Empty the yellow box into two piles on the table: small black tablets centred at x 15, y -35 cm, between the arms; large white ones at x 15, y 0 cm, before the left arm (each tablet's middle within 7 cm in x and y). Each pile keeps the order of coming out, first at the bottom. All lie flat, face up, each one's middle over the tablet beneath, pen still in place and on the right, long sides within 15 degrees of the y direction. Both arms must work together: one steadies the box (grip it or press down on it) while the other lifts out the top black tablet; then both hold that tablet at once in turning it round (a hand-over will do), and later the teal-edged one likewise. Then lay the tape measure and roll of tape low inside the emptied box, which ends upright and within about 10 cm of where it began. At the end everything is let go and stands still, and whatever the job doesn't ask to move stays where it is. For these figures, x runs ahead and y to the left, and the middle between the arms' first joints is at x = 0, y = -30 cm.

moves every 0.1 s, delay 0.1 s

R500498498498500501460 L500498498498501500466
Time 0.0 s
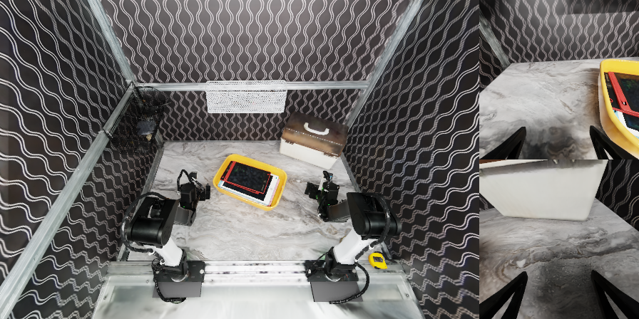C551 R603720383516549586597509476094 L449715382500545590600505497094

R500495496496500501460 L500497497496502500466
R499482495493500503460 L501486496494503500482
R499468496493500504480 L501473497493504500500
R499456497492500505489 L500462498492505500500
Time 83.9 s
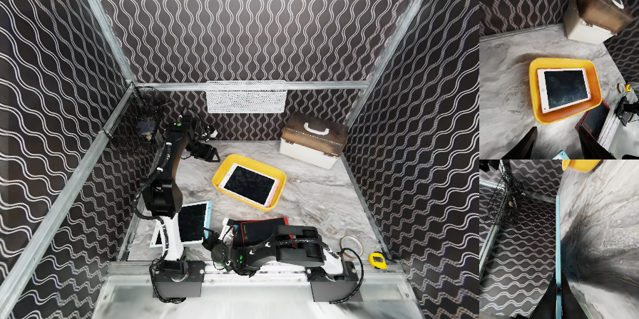C551 R462708322435521573531595500005 L473674390553583514574461445061

R500503500 L500498502
R500503500 L500498502
R500502500 L501498501
R501502500 L501498501
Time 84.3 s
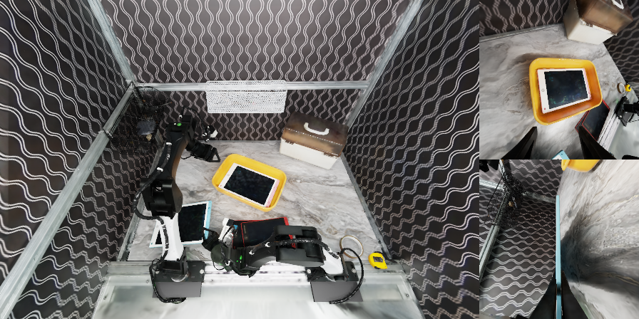C551 R462708322435521573531595499005 L473674390554583514574462445061

R501502500
R501502500
R501502500
R501502500
R501502500
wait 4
R500504499499498497531
R500506498498497497531
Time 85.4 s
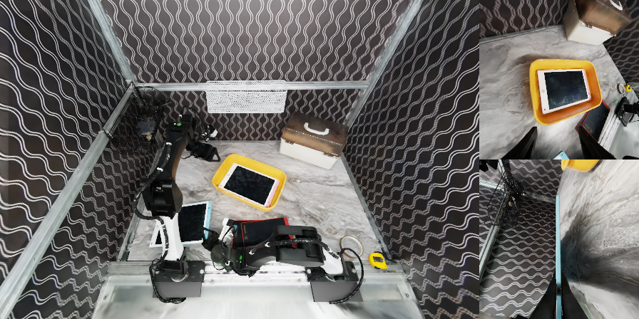C551 R462709322435523573532595499009 L473673390554583515574462445061

R501507499492493496522
R501502502486491499500
R503502503477487497500
R504496507471485497500
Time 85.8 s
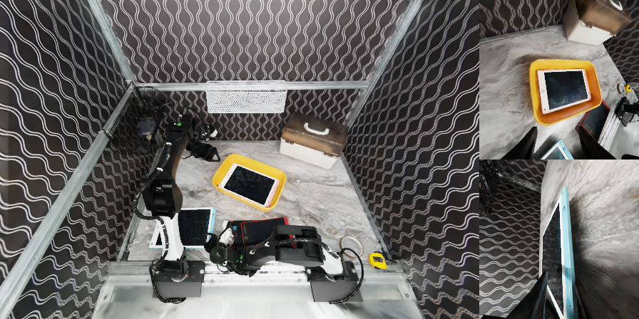C551 R464721320435541564549587495035 L473673390554583515574462445061

R505488506469486497500 L499501501
R507491501469486494500 L499501501501499501500
R510490492474490491500 L499507507501498503500
R515488488478494488500 L499513513501497505500
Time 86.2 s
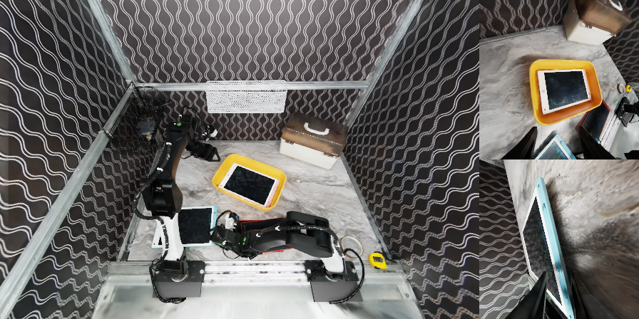C551 R469724323435564541561576478035 L473673390554583515574462445061

R521476486483497487500 L498528522500496509500
R523463488487499487500 L498542531499495513500
R529445495491501491500 L499551537499495515500
R532428503495502497500 L499554539499494516500
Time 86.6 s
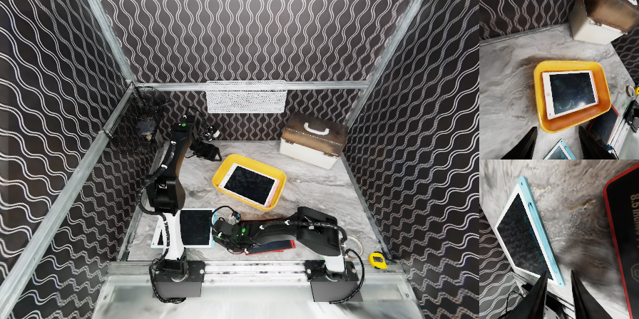C551 R477723318449583524577556469035 L474681396549586516577466446061

R546427517500502496500 L498551537500494515500
R556435527504501494500 L498547536501494515500
R560451544508501488500 L498537528501495512500
R559465554510501483500 L498528523501496510500
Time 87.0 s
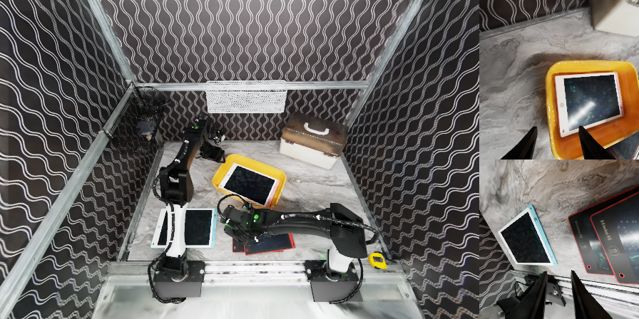C551 R496706323461589523583544467035 L476699408537592515582476449061

R556474563511501479500 L498515514501497507500
R554476568511500476500 L497507509502498504500
R554478571509499475500 L497506505502498503500
R555484571507499472500 L497508505502498503500
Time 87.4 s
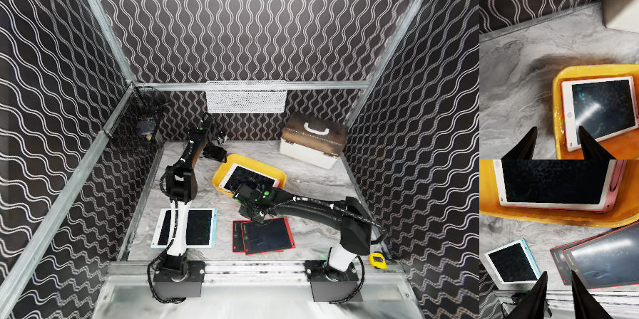C551 R511701339481595526590527467035 L477702412534592517583478449061

R556488570504499472500 L498517504502498503500
R554488569502499473500 L498524503501498503500
R546494564500502478500 L499529499500498503500
R539501558499505482500 L499525499501498503500
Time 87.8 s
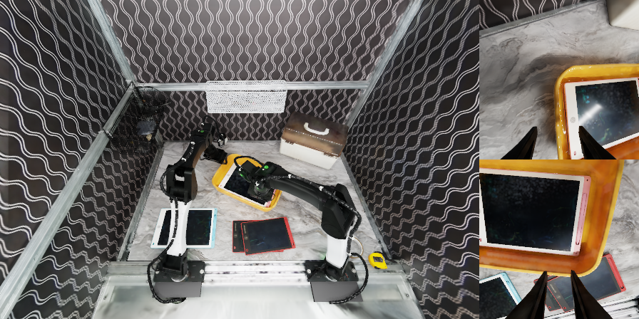C551 R528700363510597524594499465035 L477709412534593516584478450061

R528515545499507487500 L499520497501498503500
R520525537499509492500 L498512496501498503500
R516526525501507495500 L497502498502498503500
R514523520504506498500 L497495500502498503500
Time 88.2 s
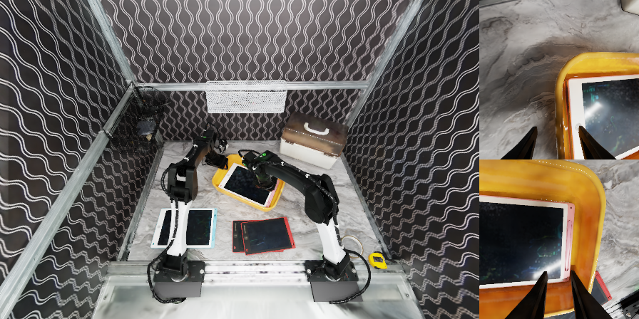C551 R535708372523596514591484461035 L478717410533593514584477450061

R513512514506504500500 L496492501503498503500
R512508510507503500500 L496491500502499503500
R507500513508502502500 L496491500502499503500
R501492516510502503500 L496491499502499503500
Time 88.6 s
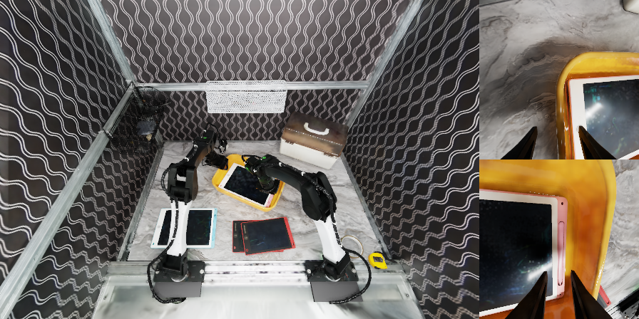C551 R540717370528596508589477460035 L478717411533593514584478450061

R498487519512502504500 L497492499502499502500
R498486519511502504500 L498492499
R499486518511502504500 L499494499
R499486518511502503500
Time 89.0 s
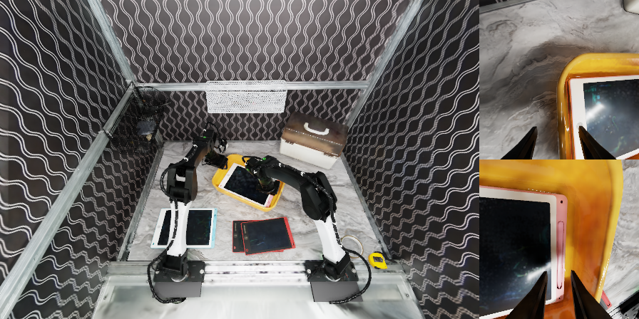C551 R541718370528596508589477460035 L477715411531594516585480451061

R499486516510502503500 L500502499
R500488512508502502500 L500504499
R500493507505501501500 L500503499
R500498503 L500502500
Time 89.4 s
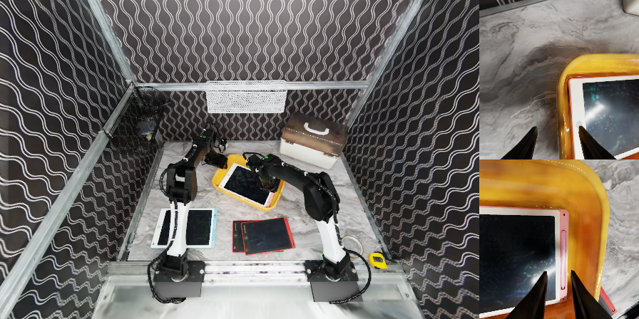C551 R540714375525595517589484457035 L477715411531594516585481451061

hold
R500502498
R500503498
R500502498
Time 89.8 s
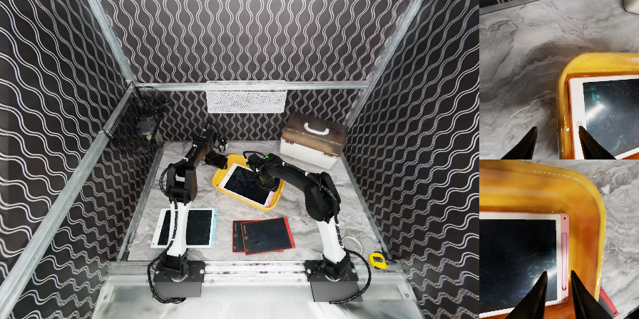C551 R540713375526595518589484457035 L477715410531594516585480451061

R500502498
R500502498
R500502498
R500502498
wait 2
R505503496499500500465 L501500501500500500460
R511505493499499500465 L501500501500500500460
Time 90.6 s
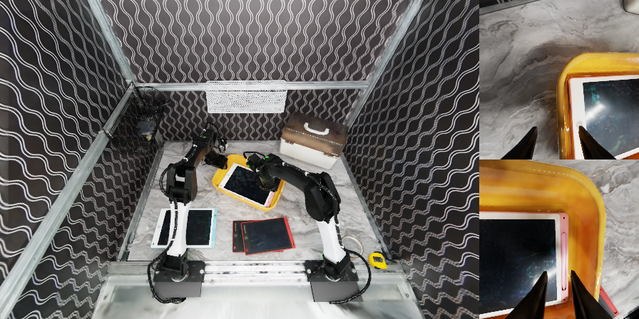C551 R541714375526595517589484456025 L477715410531594516585480451052

R518507491500499501485 L501500501500500500460
R521504493502499502500 L500500501500500500479
R512506501504499504500 L498501501500500501491
R502512506504499504500 L499501500500501501493
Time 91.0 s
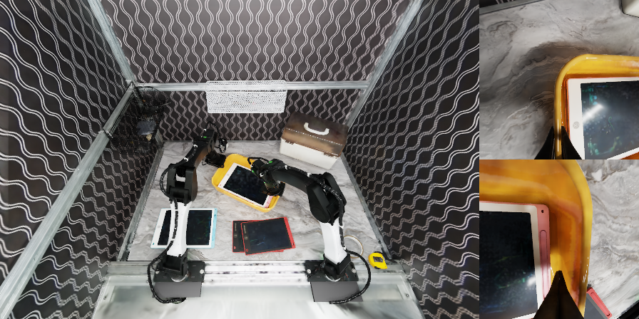C551 R547718369529595514588480456000 L478715410532593516585480452009

R496521508503498503500 L499501500500501501493
R496527507 L499501501500501501493
R496527506
R497528504
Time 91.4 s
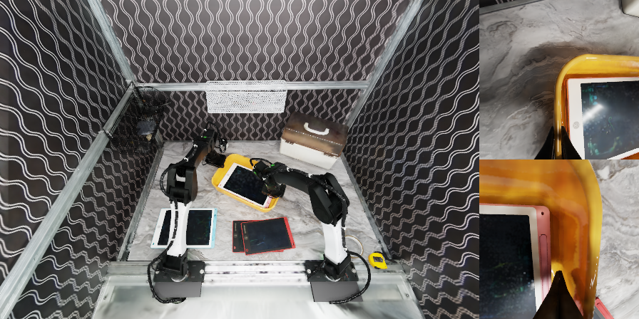C551 R547722371525595518588485456000 L478715410532594516585480452009

R498523503
R499517501
R500513501
R500512500
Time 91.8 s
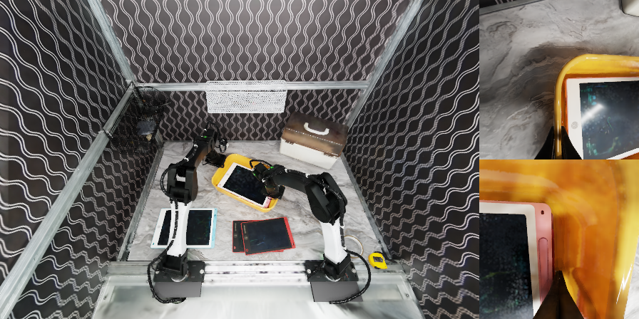C551 R547726371525595518588485456000 L478715411531594516585480451009

R500512500
R500512500
R500511500
R500508500
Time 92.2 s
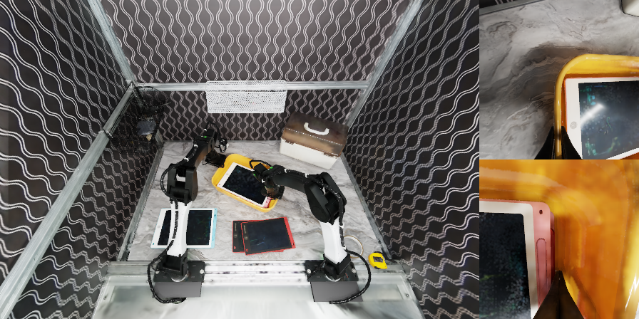C551 R547727372525595518589485456000 L478715411531594516585480451009

R500508499
R496508501
R491508503
R483508507
R476508511
R472507513
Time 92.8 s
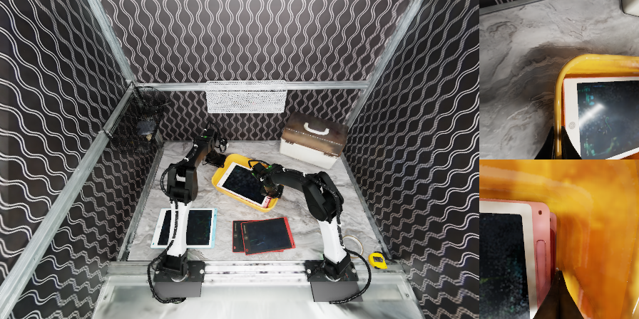C551 R546727372528595516588481457000 L478715411531594516585480451009

R464507517502501504500
R465505516503501506500
R467502515505501508500 L502501499
R476490509505501510500 L503501498
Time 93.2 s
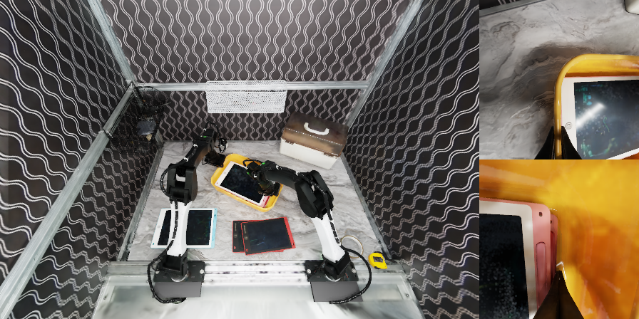C551 R544727374534593513587473459000 L477715411530594517585481451009

R484478505505501510500 L503501498
R482470505507501514500 L503501498
R480462506509501519500 L503501498
R473462510512501525500 L503501498
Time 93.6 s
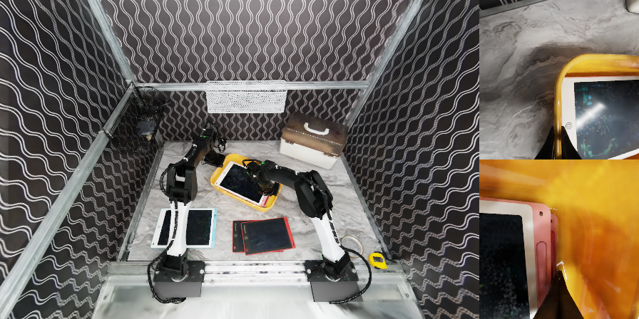C551 R543726374532594513588476458000 L476715411530594517585482451009

R467465514514501528500 L503501498
R471474512511500522500 L503501498
R478481511508501516500 L503501498
R486483507505501510500 L503501498
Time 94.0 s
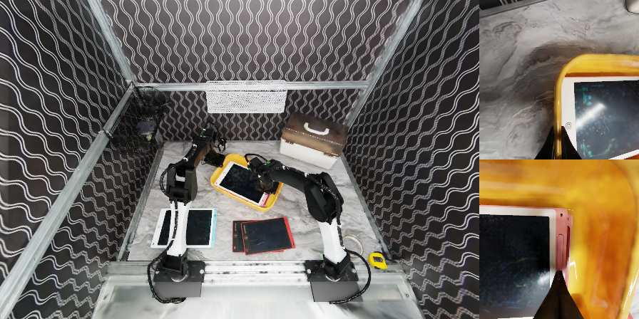C551 R537720376514597522590496457000 L476715411530594517585482451009

R491483504504501507500 L503501498
R493484502503501506500 L503501498
R494484502503501506500 L503501498
R495484501503501505500 L503501498
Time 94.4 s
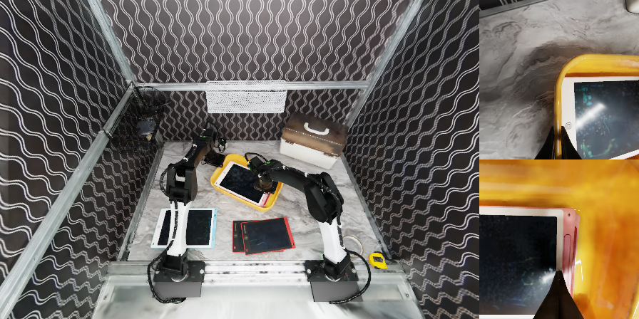C551 R535720377511597523590500457000 L476715411530594517585482451009

R497487501503501504500 L502501498
R498493501 L502501498
L502501498
R500503500 L502501498
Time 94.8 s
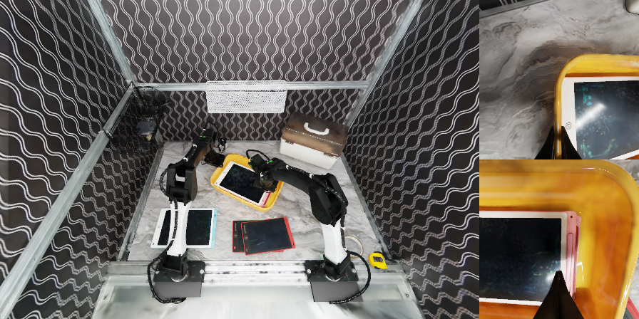C551 R534716377507596526590505456000 L476715411530594517585482451009

R501503500 L502501498
R501503500 L502501498
R501503500 L502501498
R501503500 L502501498
R501503500 L502501498
R500503500 L502501498
R500502500 L502501498
R500502500 L502501498
R501502500 L502501498
R500502500 L502501498
R500502500 L502501498
R500502500 L502501498
R501502500 L502501498
R501502500 L502501498
R501503499499502499540 L502501498
R501504498499504499540 L502501498
R501503498499503499540 L502501498
R500501499500502499532 L502501498
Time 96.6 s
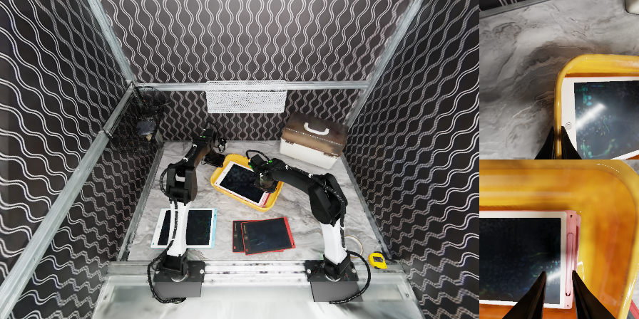C551 R534717377507596525589505455042 L476715411530594517585482451009

R500499500500501499524 L502501498
R499499500501501500509 L502501498
R499505501 L502501498
R498510501 L502501498
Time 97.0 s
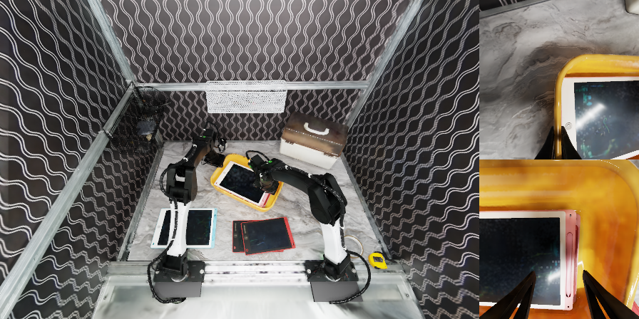C551 R534717377507597525589505454070 L476715411530594517585482451009

R499517498499500499500 L502501498
R499522495497500499500 L502501498
R500521493496500499500 L502501498
R500518492496500500500 L502500498
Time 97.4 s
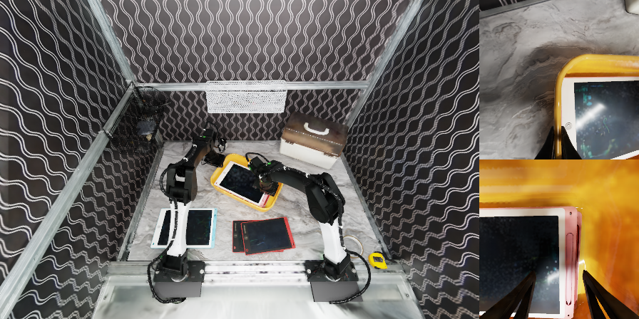C551 R534721377508597524588504454070 L476715411530594517585482451009

R499513493496500500500 L502501498
R499513493496500500500 L502501498
R499513493496500500500 L502500498
R499513493496500500500 L502500498
R499513493496500500500 L502500499
R499513493496500500500 L502501498
R499513493496500500500 L502501498
R500512493497500500500 L502501498
R486507504500499504500 L502501498
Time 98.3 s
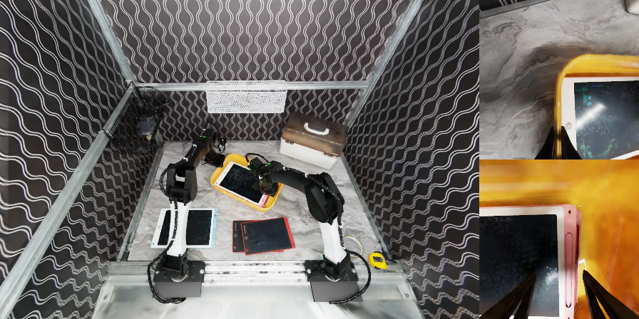C551 R534722377509597523588504453070 L476715411530594517585482451009

R471502514504499507500 L503501498
R463503517505498513500 L505501496
R458504516506497517500 L508502495
R464507508505497518500 L511502493
R465511504505496520500 L512503492
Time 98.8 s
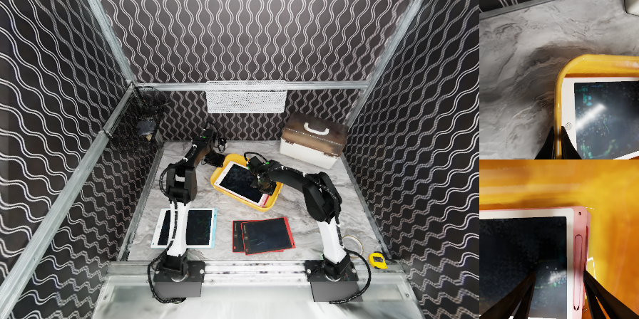C551 R532722379507597525588506452070 L476715411530594518585482451009

R462508507506496521500 L514503491
R459505509505495520500 L515504490
R448497516507494523500 L521505487
R437488523511493528500 L527506484497500500493
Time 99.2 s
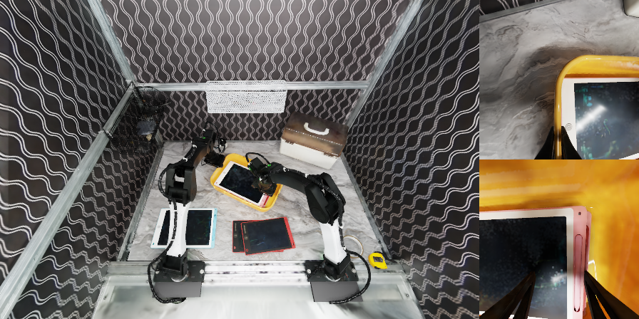C551 R532722379504596528587511452070 L476715411530593520586482451009

R434483526513492529500 L530507482497501500493
R430477529515492531500 L533508481496501500493
R431464532517492530500 L532507481494501499493
R432452535519492529500 L532507480493502498493
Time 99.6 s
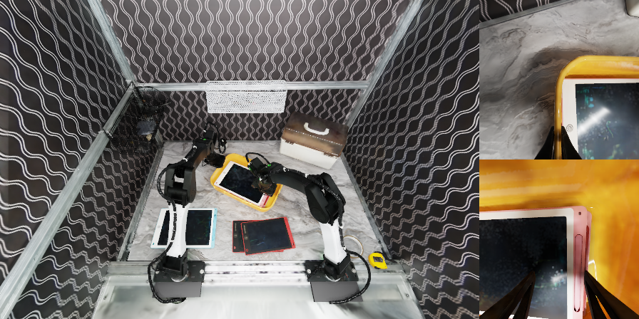C551 R532722379504596528587511452071 L476715412528593523586486452009

R428434541523493530500 L532507480492502497493
R424417548527493532500 L532507479492502496493
R423404552534493538500 L532507479492502496493
R420396553540493545500 L532507478491502496493
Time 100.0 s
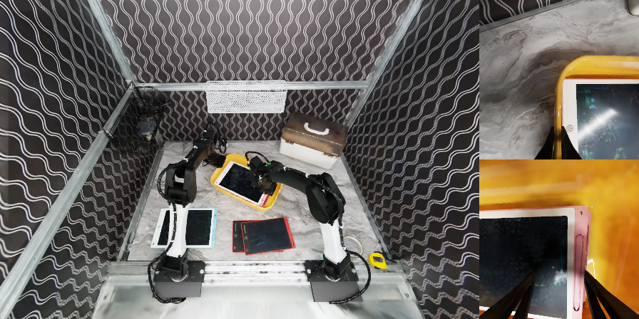C551 R531720379503596527587510452071 L476715412526593525587488452009

R422393550544493550500 L533507477491502495493
R423385547548493554500 L533507477491502495493
R428386543548494555500 L532507477491502495493
R432388539548494556500 L531507478491502495493
